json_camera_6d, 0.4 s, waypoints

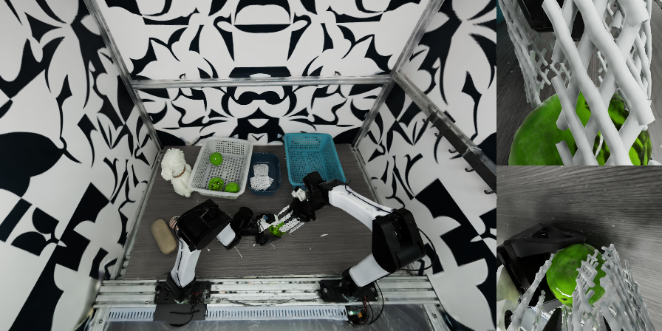R 173 218 867, -57 58 58, 82 43 37, 31. L 119 280 915, 92 12 36, 15 76 -63, 67. Camera 907, 0 -63 -78
{"right": {"position": [0.173, 0.218, 0.867], "rotation": [0.032, -0.690, 0.723, 0.822, 0.430, 0.374], "gripper": 0.031}, "left": {"position": [0.119, 0.280, 0.915], "rotation": [0.355, -0.639, -0.683, 0.148, 0.759, -0.634], "gripper": 0.067}}

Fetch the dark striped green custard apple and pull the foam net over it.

{"right": {"position": [0.169, 0.221, 0.869], "rotation": [0.088, -0.656, 0.749, 0.818, 0.476, 0.321], "gripper": 0.032}, "left": {"position": [0.120, 0.279, 0.914], "rotation": [0.351, -0.632, -0.691, 0.153, 0.767, -0.623], "gripper": 0.058}}
